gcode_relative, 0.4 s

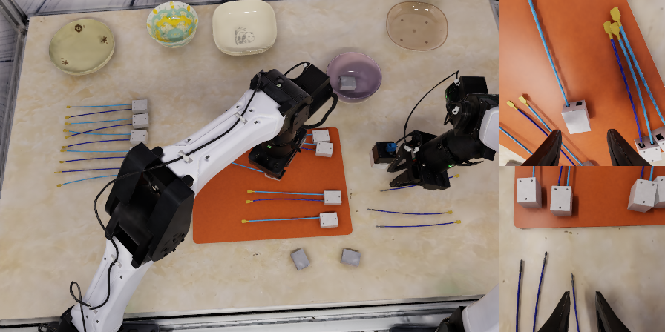R 307 -236 44, -5 49 -87, 100 5 -3, 27. L 334 -8 47, 0 0 -100, 85 -53 0, 43. Camera 6 12 853, 37 4 -93, 1 -100 -4

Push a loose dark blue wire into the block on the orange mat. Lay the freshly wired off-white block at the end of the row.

T1 G91 G1 X-1.7 Y-11.0 Z-2.7 A1.9 B-0.6 C1.7 S26.8
T2 G91 G1 X-0.2 Y0.3 Z0.3 A0.0 B0.0 C0.0 S42.6
